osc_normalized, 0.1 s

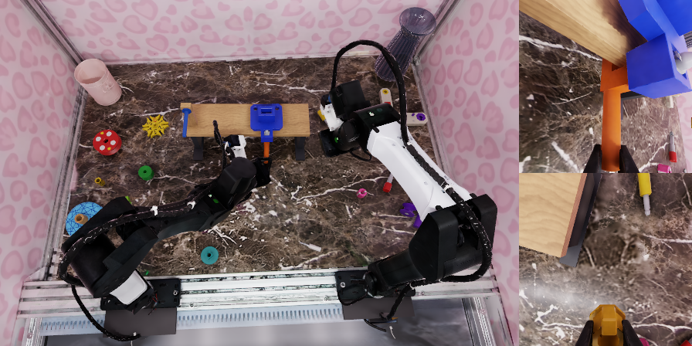R 350 -209 130, 26 7 -96, 26 -97 0, 23. L 327 -33 88, 67 -54 -50, -3 -70 72, 13. Camera 5 -2 879, 34 -1 -94, -4 -100 0

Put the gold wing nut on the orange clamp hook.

[0.033, 0.111, 0.078, 0.007, -0.009, 0.070, 0.76, 0.000, 0.000, 0.000, 0.000, 0.000, 0.000, 1.00]
